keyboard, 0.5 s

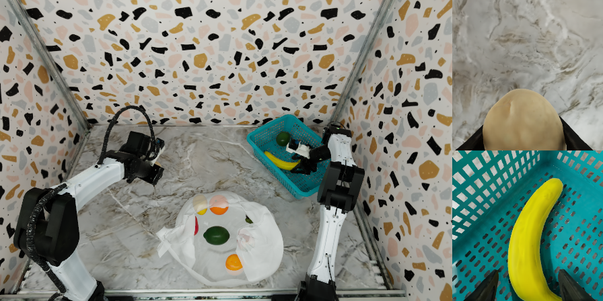R 292 859 633, -62 77 17, 26 0 97, 65. L -258 785 538, 8 88 47, 90 14 -41, 62. Camera 888, 1 77 63, 100 -1 0

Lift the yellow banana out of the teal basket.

R> a9 f10 w1 k1 q1 x1 L> a12 f24 w124 i4 q5 l2 x11
